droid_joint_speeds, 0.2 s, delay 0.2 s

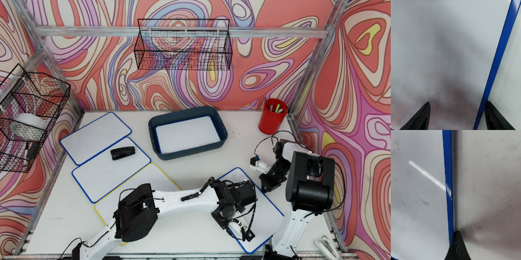R joints -14 109 67 -61 -12 -48, 275 -336 13, -16 25 -96, 52 -80 -29, 0. L joints -73 135 111 -51 -4 72, 167 -180 21, 14 -21 -97, -59 77 -25, 64. Camera -140 -53 883, 65 0 -76, 0 -100 0

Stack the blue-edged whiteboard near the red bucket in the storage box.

[-0.01, -0.02, -0.02, 0.02, 0.00, -0.01, 1.00, 0.16, -0.22, -0.47, 0.51, 0.46, 0.15, 0.35]
